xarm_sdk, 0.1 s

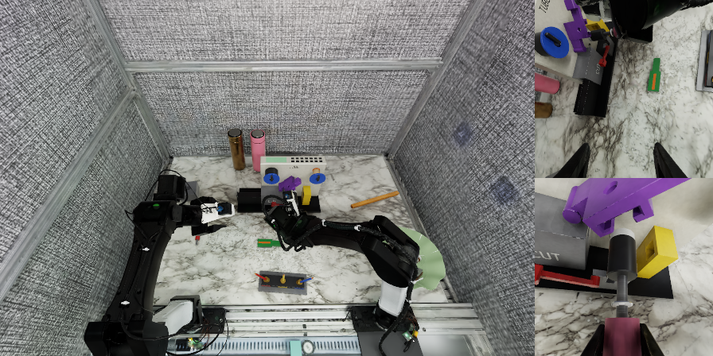R 347 -44 92, 78 -18 -60, 0 -96 28, 28. L 249 208 243, 36 -61 -71, -92 -13 -36, 55. Camera -118 64 887, 63 0 -78, -1 -100 -1
right.set_servo_cartesian([347.2, -44.5, 92.3, 154.5, -48.7, 19.8])
right.set_gripper_position(254)
left.set_servo_cartesian([249.2, 208.4, 242.8, -152.9, -37.5, -99.5])
left.set_gripper_position(501)

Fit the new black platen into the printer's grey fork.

right.set_servo_cartesian([357.6, -43.4, 97.7, 154.7, -51.4, 18.5])
right.set_gripper_position(0)
left.set_servo_cartesian([249.3, 208.5, 242.7, -152.9, -37.5, -99.5])
left.set_gripper_position(511)
